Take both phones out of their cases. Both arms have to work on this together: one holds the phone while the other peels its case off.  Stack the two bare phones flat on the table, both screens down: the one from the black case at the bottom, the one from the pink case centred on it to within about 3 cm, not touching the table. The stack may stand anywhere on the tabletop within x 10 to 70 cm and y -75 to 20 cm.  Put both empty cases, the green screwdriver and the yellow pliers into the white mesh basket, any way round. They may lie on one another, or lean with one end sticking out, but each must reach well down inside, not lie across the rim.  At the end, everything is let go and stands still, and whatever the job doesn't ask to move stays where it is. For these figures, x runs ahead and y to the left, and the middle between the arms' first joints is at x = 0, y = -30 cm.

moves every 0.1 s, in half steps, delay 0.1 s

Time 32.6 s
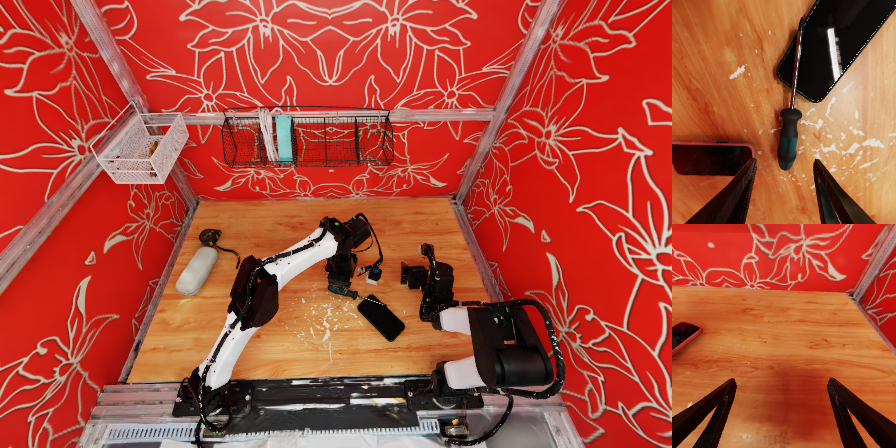C550 R567696378495541591600497507094 L508698358514599496472501404058

L527568480499512502500
L524566487500508500500
L523558496
L522552499
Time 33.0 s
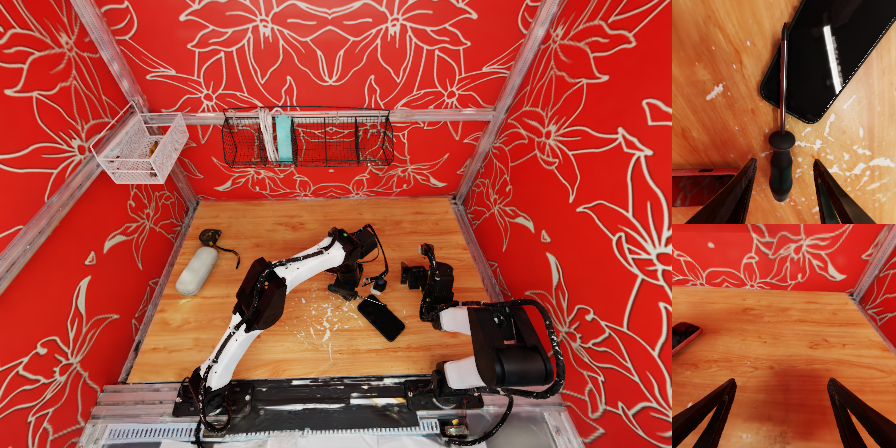C550 R567696378495541591600497507094 L512707354513599495467499406058

L522550499
L514538497
L507528498
L503516499
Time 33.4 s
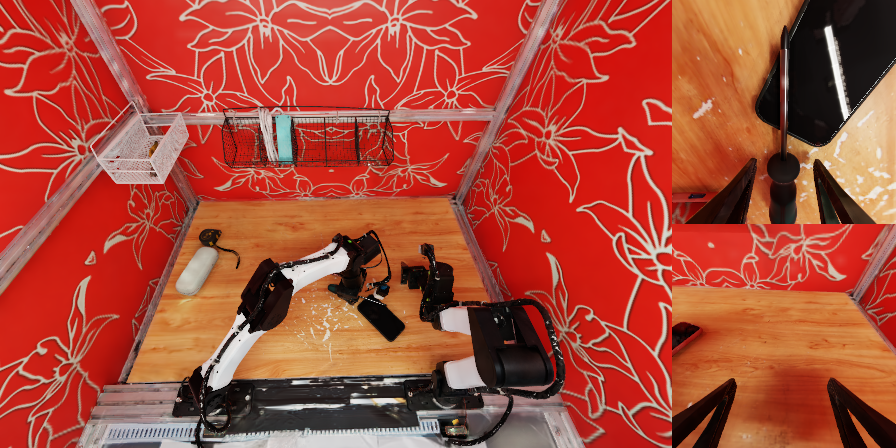C550 R567696378495541591600497507094 L515712354514599495465500406058

L500512500
L498512499
L496512499
L496512499499498502460
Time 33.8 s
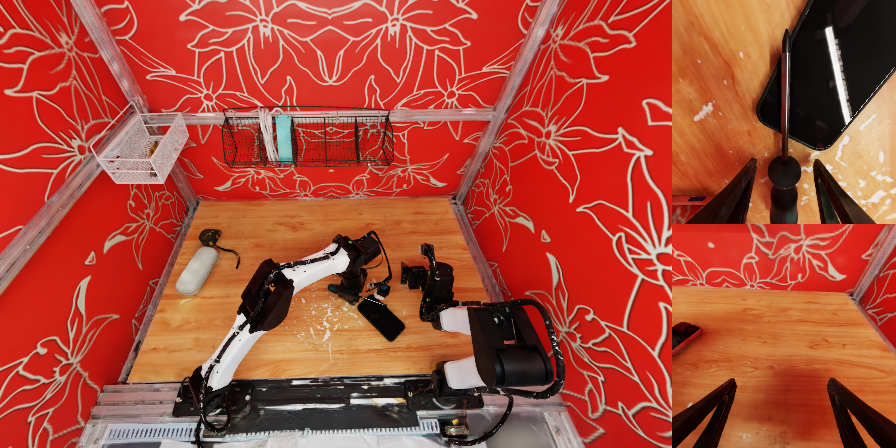C550 R567696378495541591600497507094 L516713354515599496465501406058

L496508499499498502460
L497504501500500500461
L498504499499500502465
L498504499499500502465
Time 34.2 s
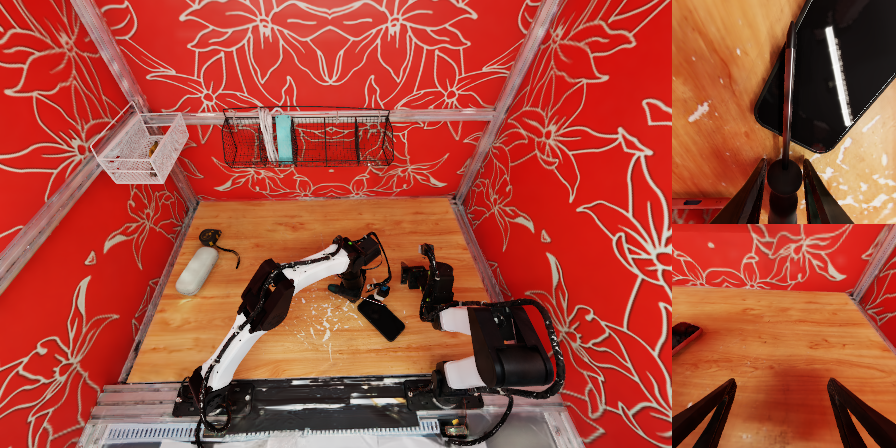C550 R567696378495541591600497507094 L516713354515599496466501406037

L496504499499500502465
L498504499
L498504499
L498474499
L498444499
L496414499
L499388502
L498408499
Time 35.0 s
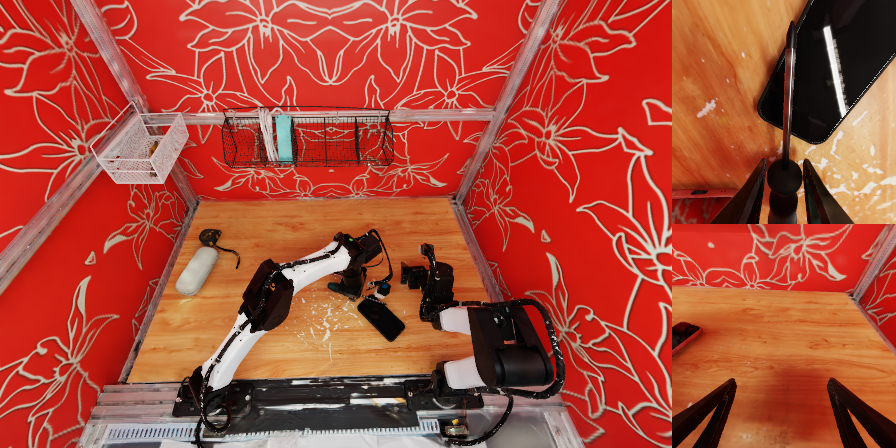C550 R567696378495541591600497507094 L516708354514599495466500406037

L491442495
L486474491
L490480492
L494478498
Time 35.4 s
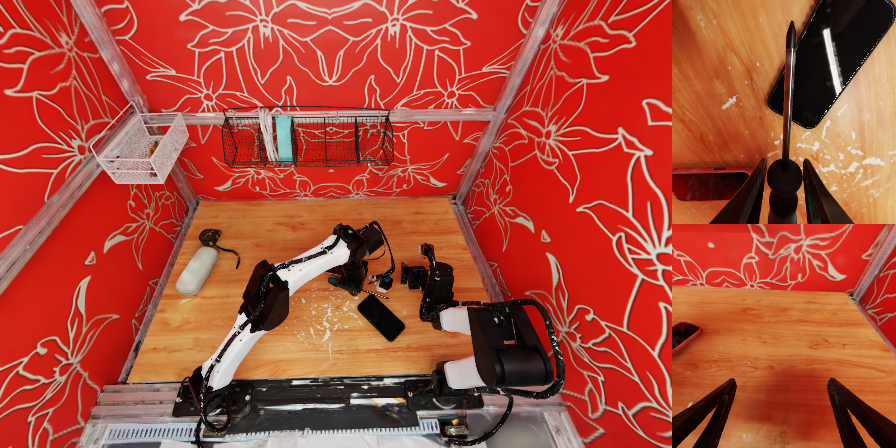C550 R567696378495541591600497507094 L516702354514599495466500406037

L498478499
L499478502
L503478503
L505480504504500495490
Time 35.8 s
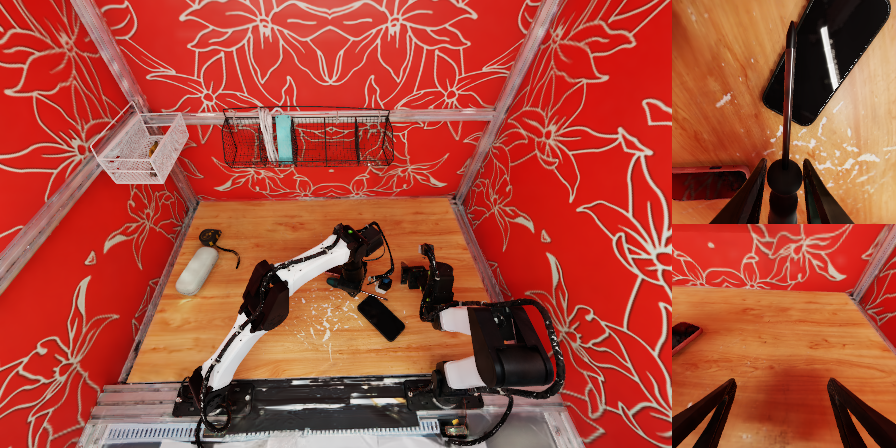C550 R567696378495541591600497507094 L515701353512599494466498406037

L503484503
L501486503
L501486503
L501486503
L501488503
L501488503
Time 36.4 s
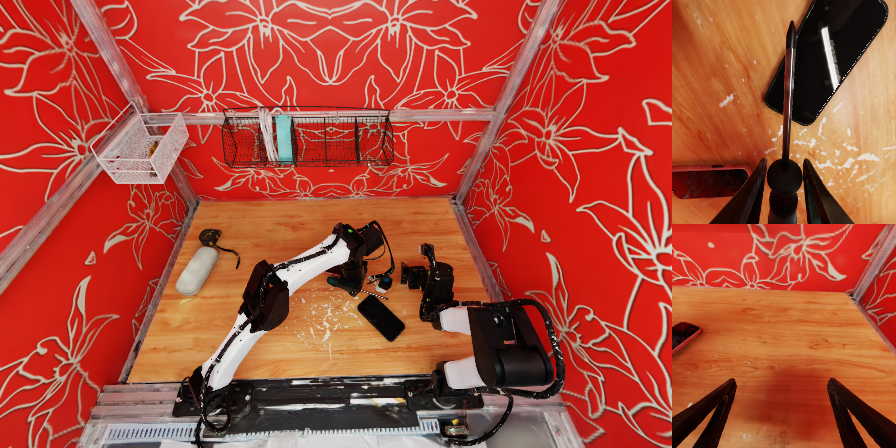C550 R567696378495541591600497507094 L515700353513599494466499406037

L501492503
hold
L500504500
L501506498
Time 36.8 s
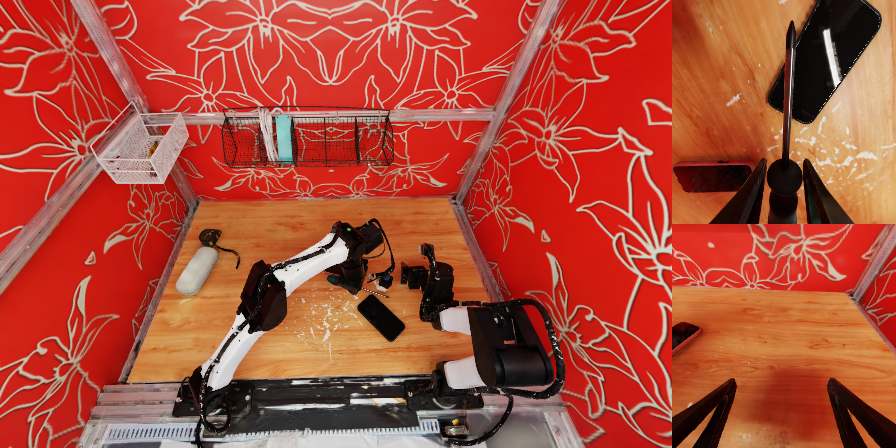C550 R567696378495541591600497507094 L516698354515599496466501406037

L501506498
L498506499
L498506499
L498506499
L501504498
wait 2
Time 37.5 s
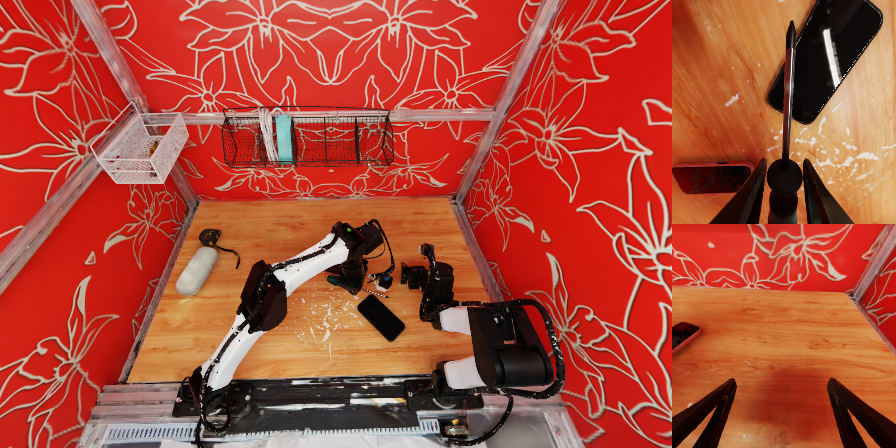C550 R567696378495541591600497507094 L515699353514599495466501406037

hold
L500472500
L498442499
L500428500
L487432500499498502490
L468454495495494507490
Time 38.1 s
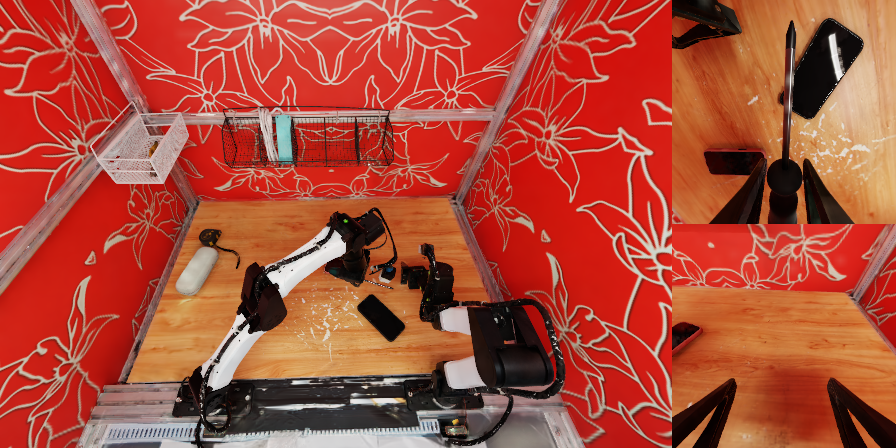C550 R567696378495541591600497507094 L518686355521598501466508406037

L464488489491494512490
L453484500496488505490
L446462514504482495490
L444446518510480489490
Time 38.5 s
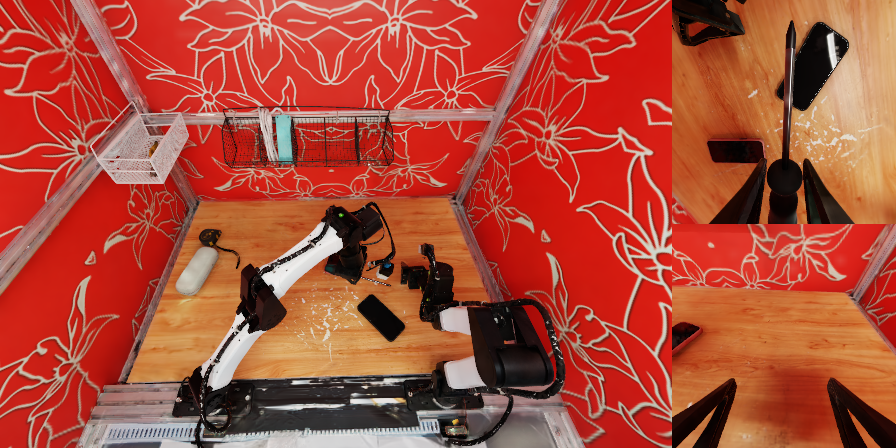C550 R567696378495541591600497507094 L513682353517598498468504405037

L448424530519476477490
L451422535526476471490
L455438535524476475490
L455444541525476473490
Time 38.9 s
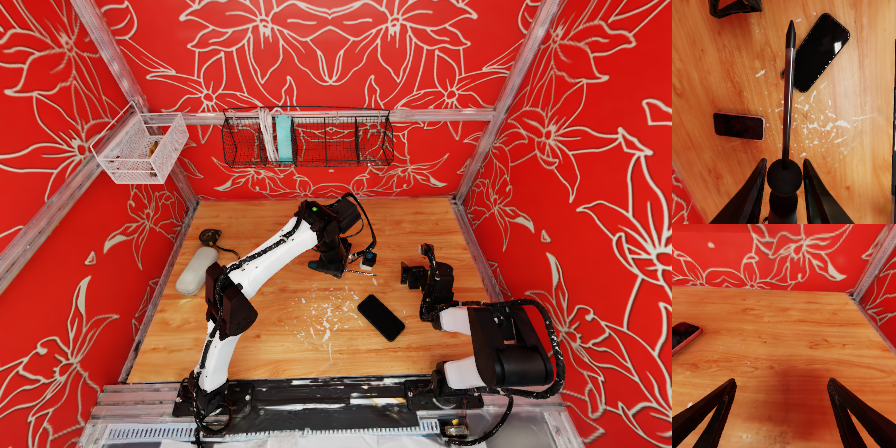C550 R567696378495541591600497507094 L501672355524597506479511403037

L457442546526474471490
L461450541522476474490
L459440542525476473490
L459436542526476471490
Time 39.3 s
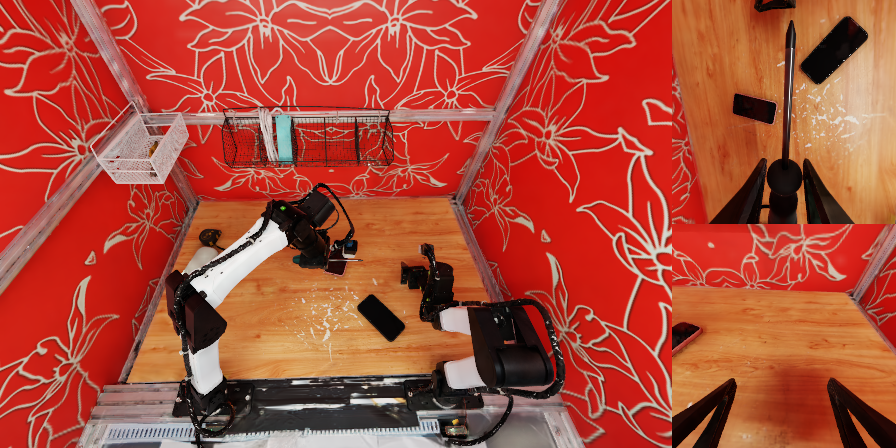C550 R567696378495541591600497507094 L492665358532593518493522403037

L463442537522478474490
L459438540523476472490
L458436540526476471490
L462442535523478472490
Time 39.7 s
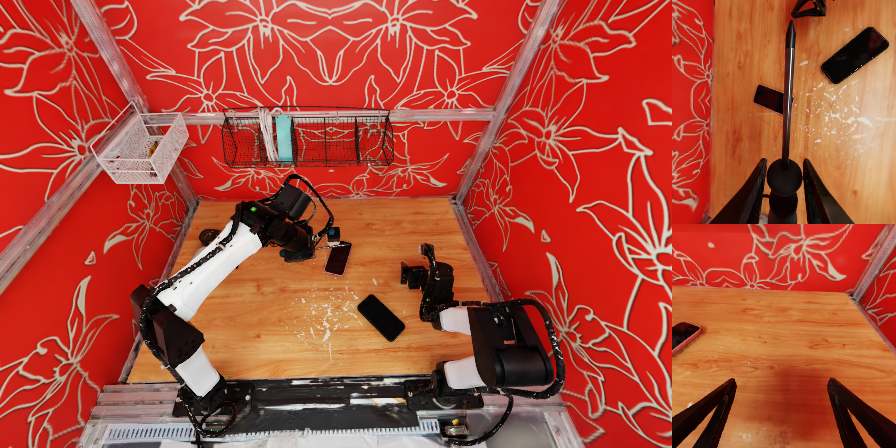C550 R567696378495541591600497507094 L483658362539587532508531405037

L458436538524478470490
L459430542526478469490
L464438540523480472490
L459434540526480471490
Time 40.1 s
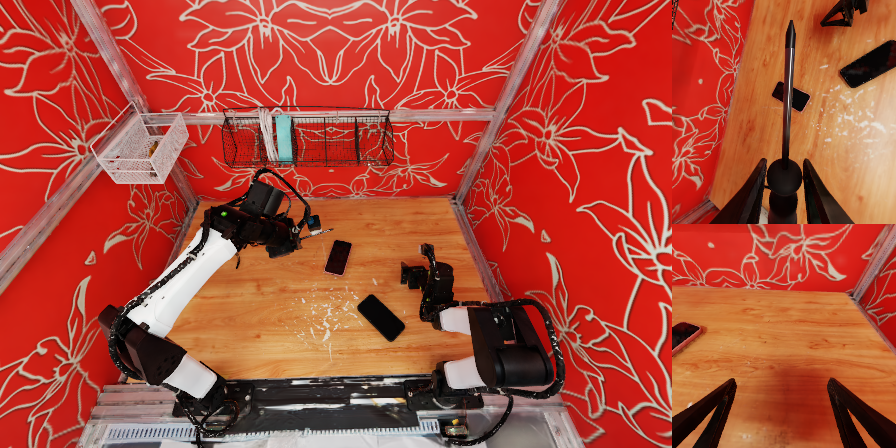C550 R567696378495541591600497507094 L473650365543579544523538410037

L458430540528478470490
L460434539526480471490
L458428540528480472490
L457422542530480471490
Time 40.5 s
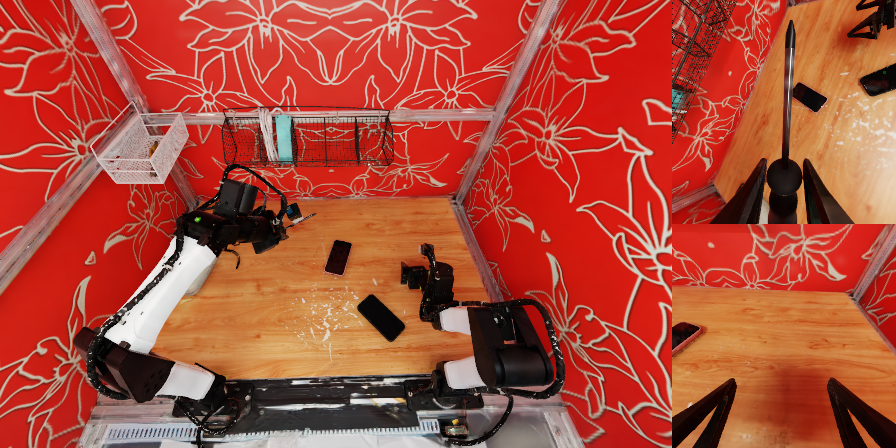C550 R567696378495541591600497507094 L464643368544570556538542418037

L460432539527480474490
L456426539528480472490
L453420540530480471490
L456426539529480472490
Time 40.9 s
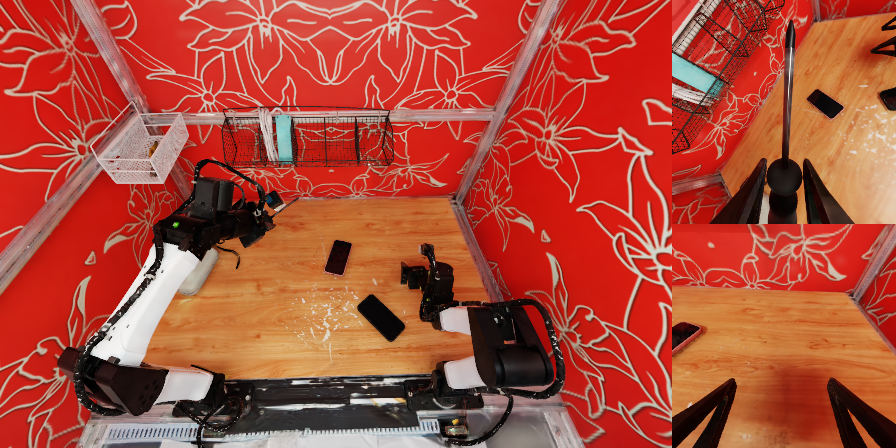C550 R567696378495541591600497507094 L455636371544560567552544427037

L454422538531480473490
L452416538532480471490
L454420538531482473490
L449416539531480473490
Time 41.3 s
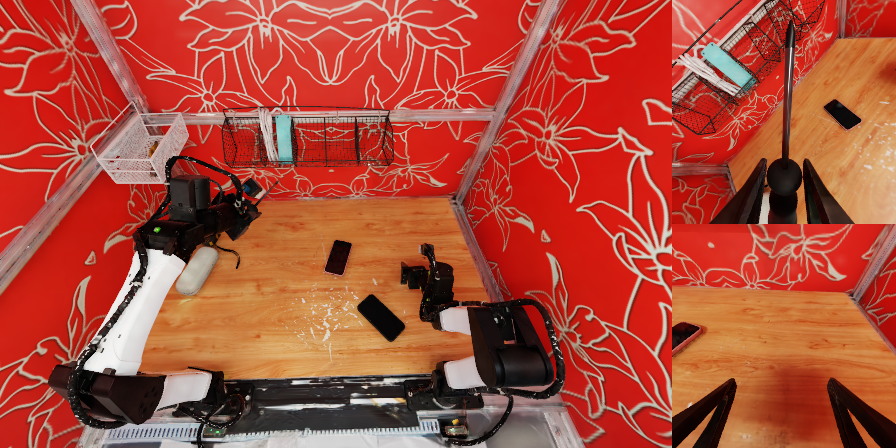C550 R567696378495541591600497507094 L446629375540549577565544438037

L449414539534480472490
L453418536532482476490
L449414534533480474490
L444408535535480475490
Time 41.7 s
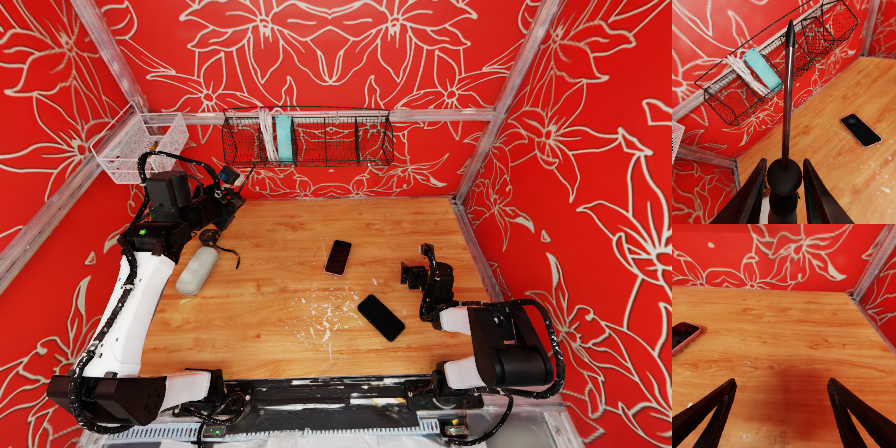C550 R567696378495541591600497507094 L437621379535538586577541451037

L448412532534480476490
R496492494498498499500 L443408532534480476490
R494484487494496498500 L443402532537478475490
R493478485494494498500 L444406530536480477490
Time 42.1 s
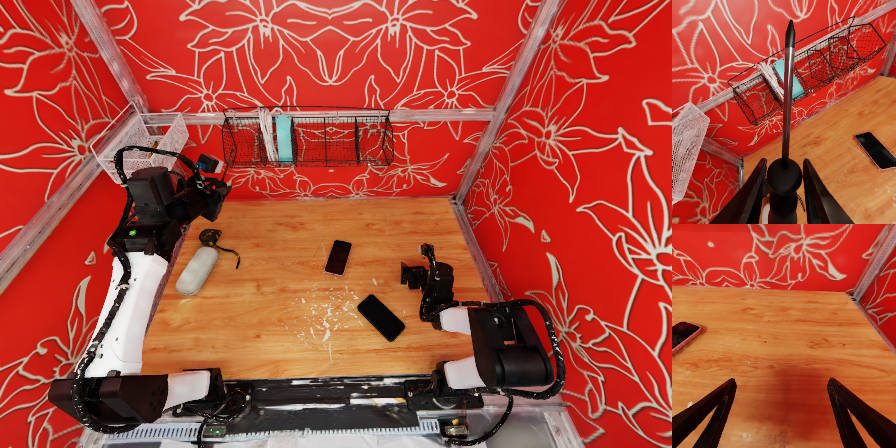C550 R567696377495542591600497507094 L428615382528527592586535464037

R482482468485488494500 L441400532538478478490
R469494450476480491500 L436396534538476478490
R469504446472478490500 L438400535535478479490
R467514441470474489500 L433398537537474480490
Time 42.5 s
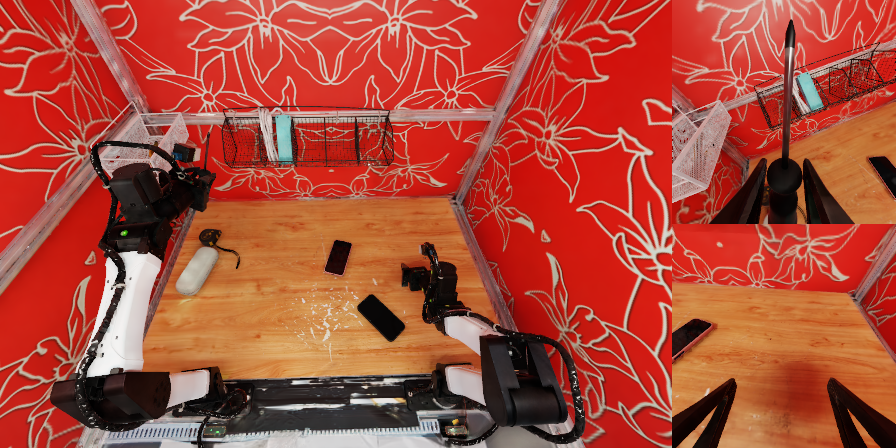C550 R565691373492545589599495511094 L419607385520516597593528477037

R467526439466476488500 L429398538538472478490
R470524444468478488500 L432404533535474481490
R469516446470478489500 L426400532535472479490
R471512445472478490500 L422398531537472480490
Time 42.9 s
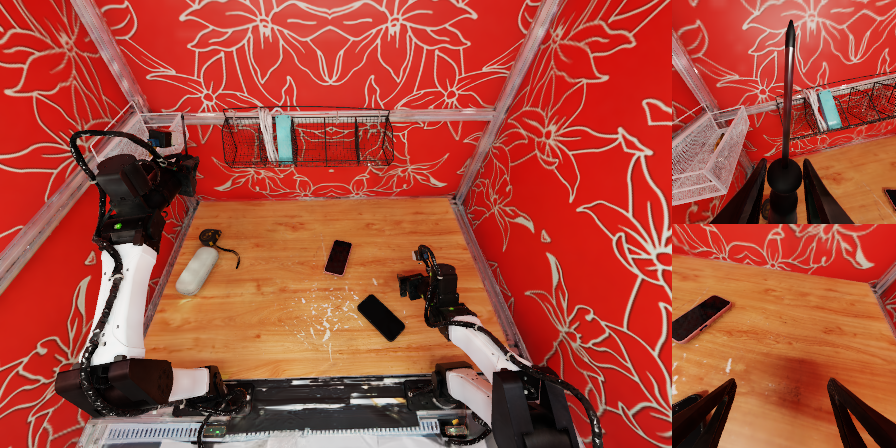C550 R560693365485556581597493523094 L410599389510505599597520490037

R473510447474478490500 L426402528535472479490
R472510443474478490500 L421408530535472481490
R470510442472476490500 L416414531534472483490
R471506445476478491500 L417418529531474486490
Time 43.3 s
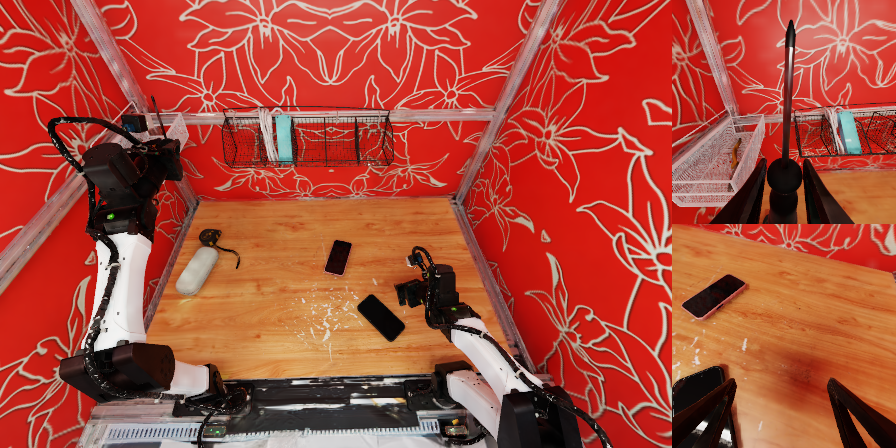C550 R556694358480566573594492533094 L400591393497496600599510503037

R472506443474478490500 L410428529528474489490
R474506439474478490500 L409432528527474491490
R476504444476480491500 L414438526526476493490
R478504443476480491500 L410450529523476496490
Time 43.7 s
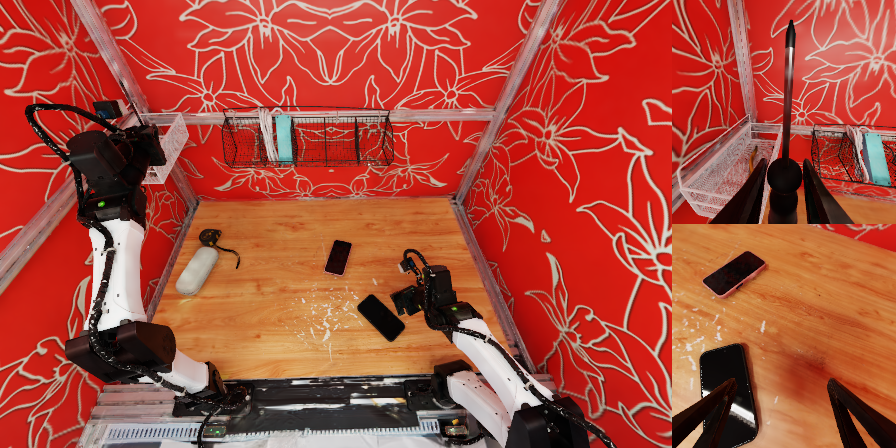C550 R552694350476574563590493543094 L388585397485490598599503516037

R478504443476480491500 L408456530520478499490
R477502442476480491500 L405460531516478502490
R475502440476478491500 L403462532516478504490
R476504438474478490500 L403468532514480503490
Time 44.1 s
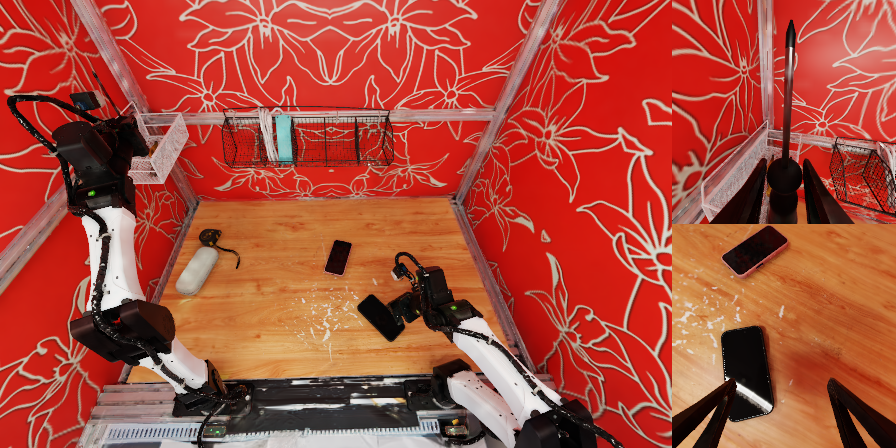C550 R547695343473581552585494552094 L375582402474487596597500526037

R475504435473478488500 L403476532510480502490
R485504450478484490500 L427484524508484501490
R484512456480486490500 L435508527497484501490
R485522460478488490500 L437528532491486501490
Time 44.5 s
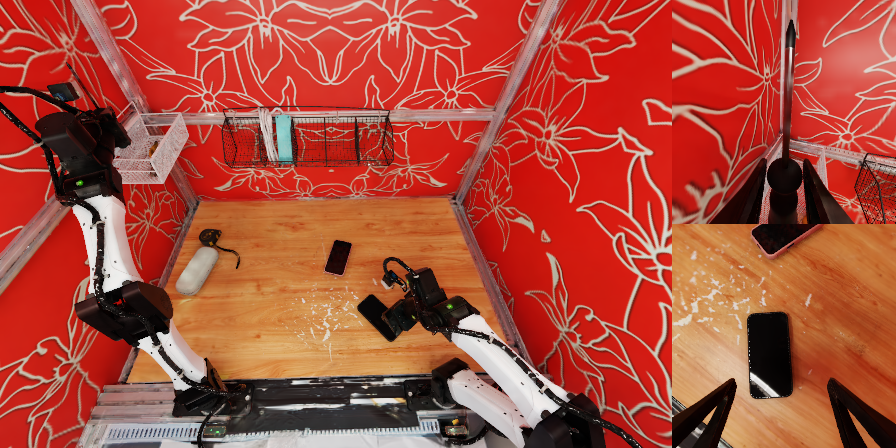C550 R543695335471587541578497563094 L362580406466485593594500534037

R488518470482492491500 L448522530493488502490
R485524488487496495500 L458544527484490503490
R488528504492502497500 L474554524480494503490
R485532512 L483550522479496505490
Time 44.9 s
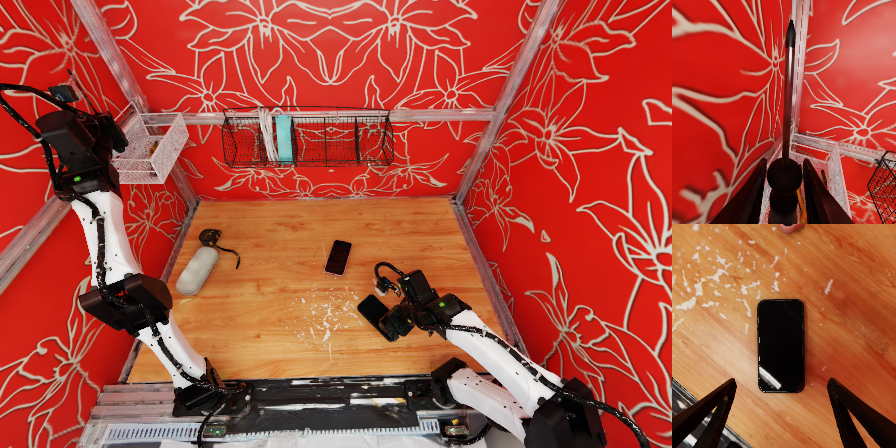C550 R540699332472591532574499567094 L357586409463493593593501537037

R488530510 L484538520485496507490
R494524504 L487530519487496506490
R498514499 L486526516489496507490
R501508496 L486520516491496507490
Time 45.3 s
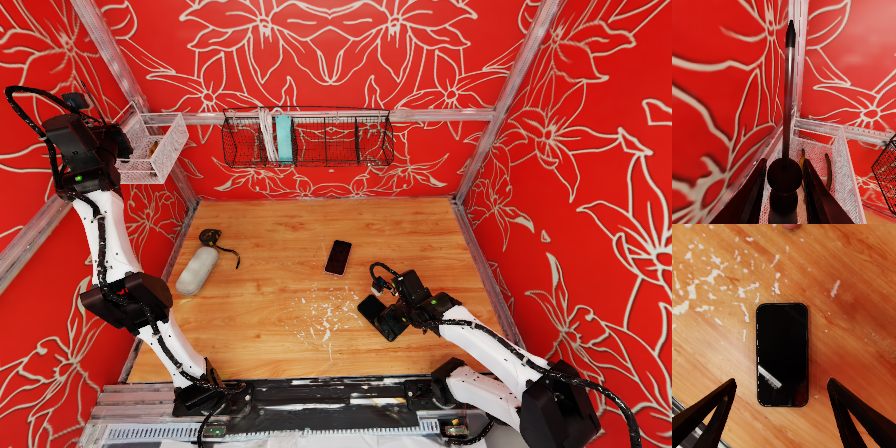C550 R538702334472591532574500567094 L356593410463504593593505537037

R504510495 L486518516493496508490
R505510493 L486514516495496507490
R505512491 L485514518495496507490
R505510491 L485512518495496507490
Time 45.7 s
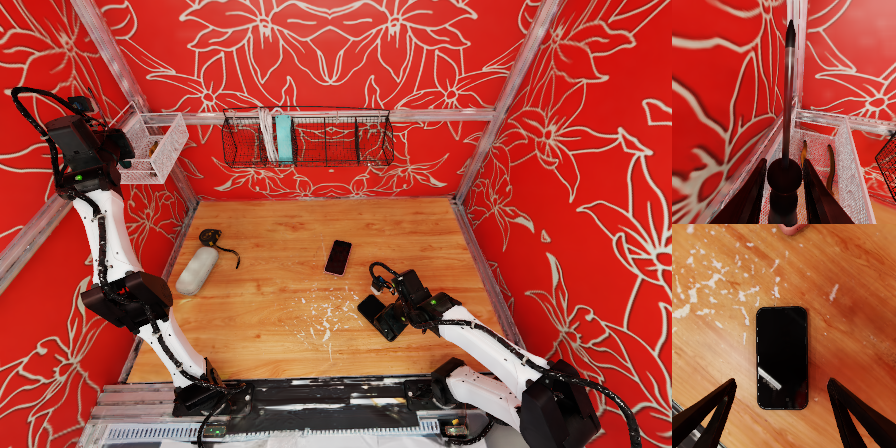C550 R538702334472590532575500567094 L356597410463510592593507537037

R505508493 L487508519497496508490
R502504494 L487504517500496506490
R501504496 L488500515502498507490
R501504496 L488496515504498508490
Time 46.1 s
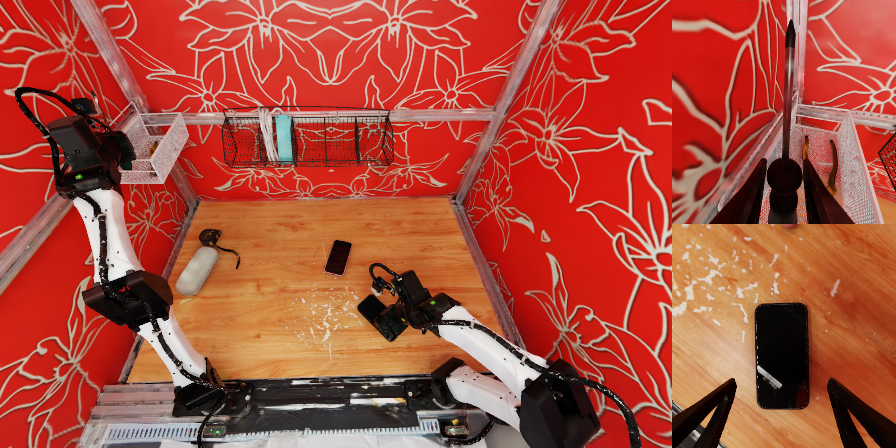C550 R538703334472591532575500566094 L355599410462514592593509537037

R501502496 L488496515504498506490
L488496515504496506514
L488496515504496506514
L489496513504498506513
L493498512
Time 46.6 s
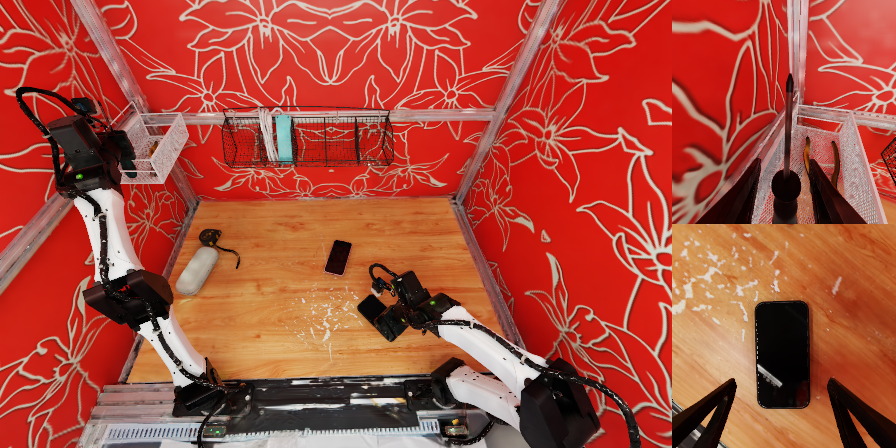C550 R538703333473591531575500566094 L355599411461513591592510538049

L497500509
L498500506
hold
hold
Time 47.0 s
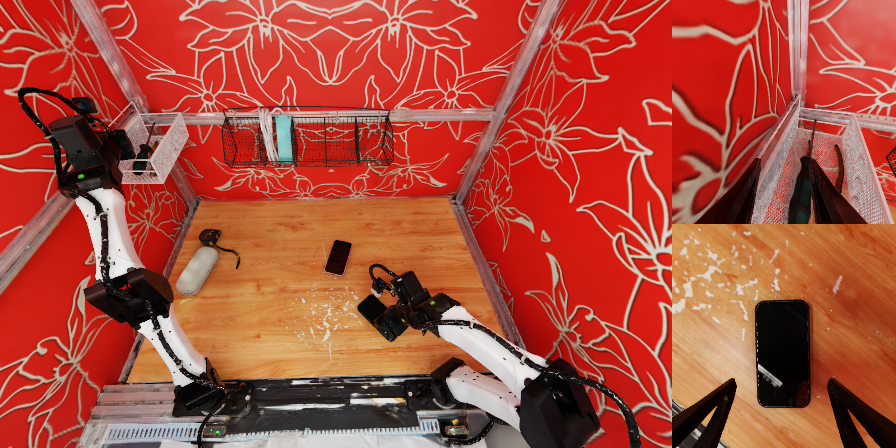C550 R538703333473591531575500566094 L354598412461511591592511538049

hold
hold
hold
hold
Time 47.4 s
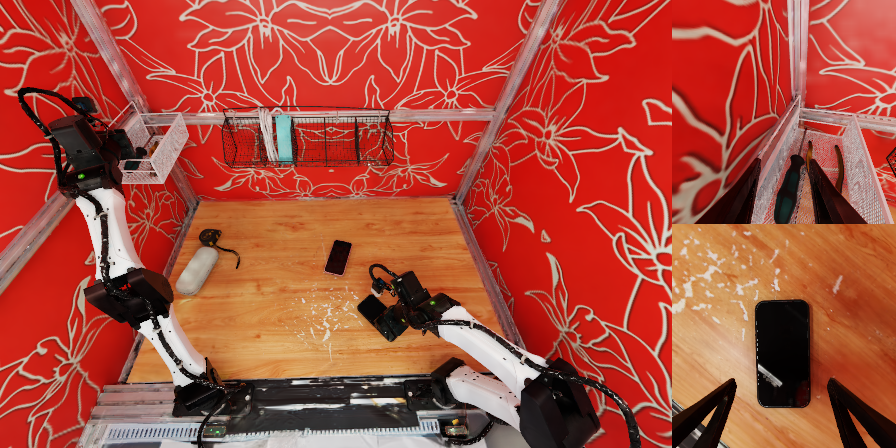C550 R538703333473591531575500566094 L354598412461511591592511538049

hold
hold
hold
R491516512500498500500 L511484481
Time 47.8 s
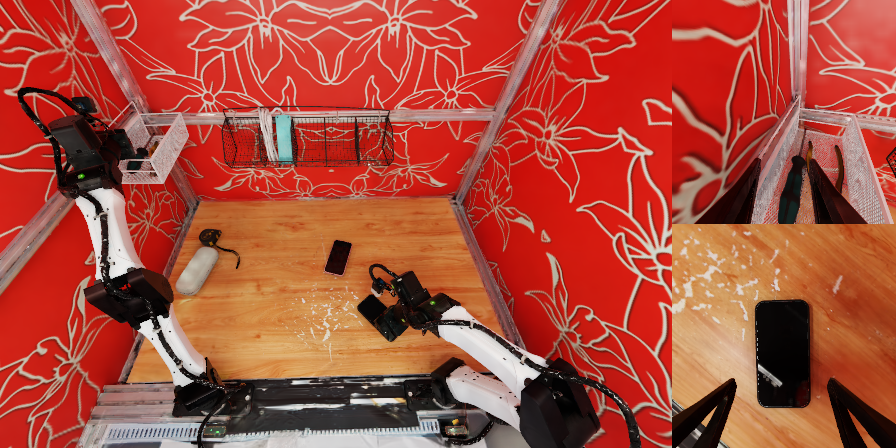C550 R538703333473591531575500566094 L354598412461511591592511538049

R483536523 L523464460
R480542527 L527458450
R480536527 L544446433499502497500
R479520528509498505500 L560436418501504498500
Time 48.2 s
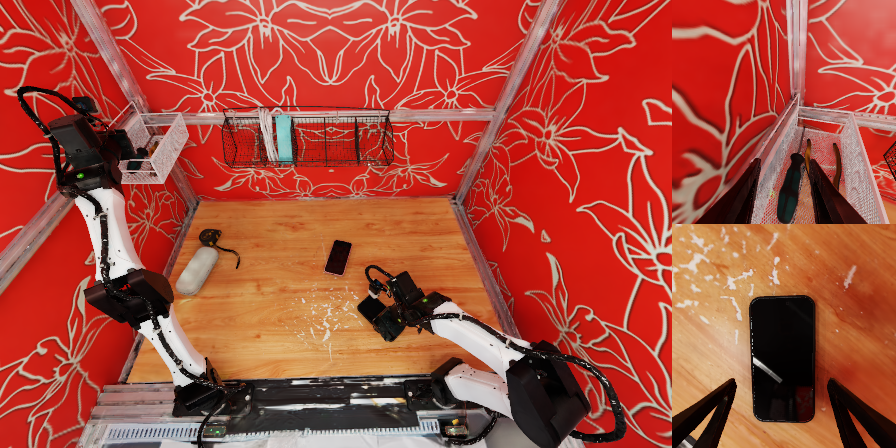C550 R537709334475593527574501567094 L355598411461513591592511537049

R481510527509498505500 L559438422
R483514523507498505500 L568452421501508498500
R484518520 L571478428498512495500
R487518517 L561504444493512491500
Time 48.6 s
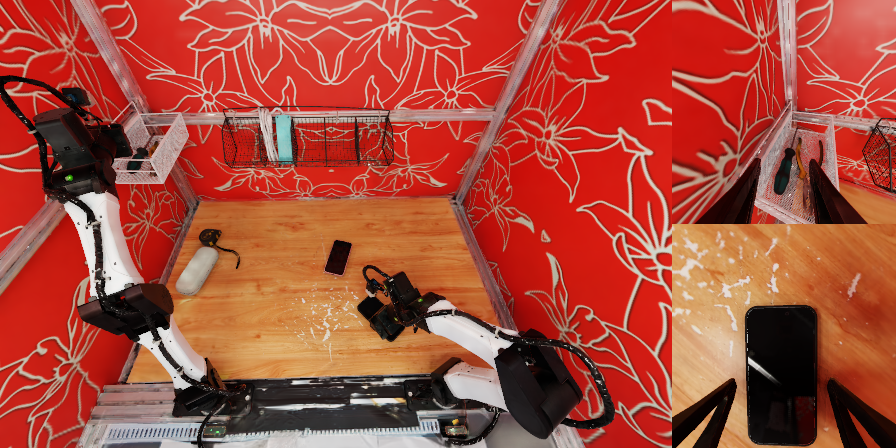C550 R535711337473592529574500567094 L364588401463510593593511536049

R491512514 L571512447492516488500
R493504512 L578510446493518489500
R494502511 L578512446493518489500
R495504507 L584506441496520488500
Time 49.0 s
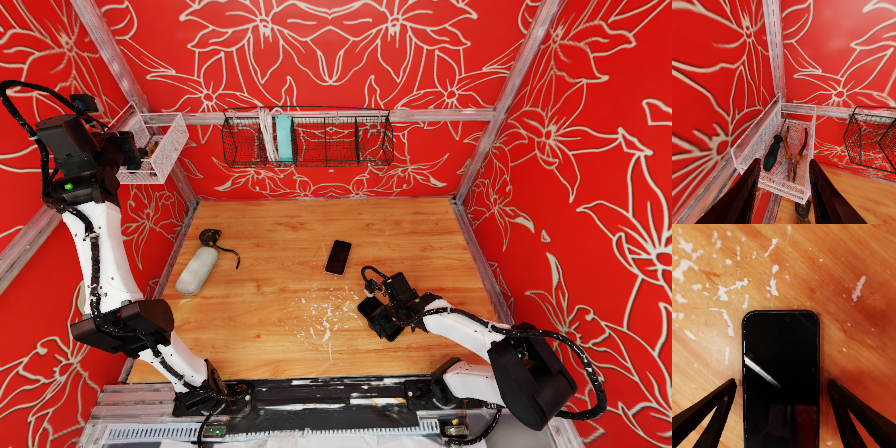C550 R534713338473591530574500567094 L373590395470515594595509529049

R496504505 L584504439497520486500
R499504504 L573508448496518488500
L574516451493518485500
L578526452492520480500
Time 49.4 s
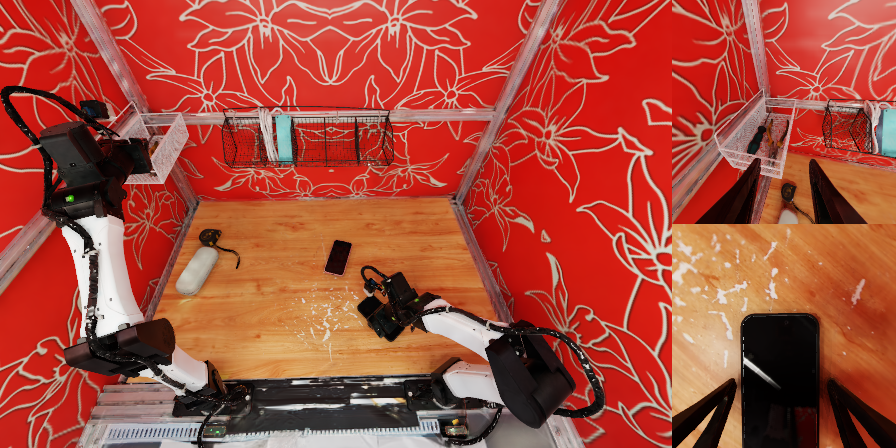C550 R534713338472591531574500567094 L384590388479516597598505520049

R500500500500500500460 L585540455490524475500
R500500500500500500460 L589546454490526471500
R502500501501500498460 L587550460489528466507
R501500498498500499460 L587556466489530462507
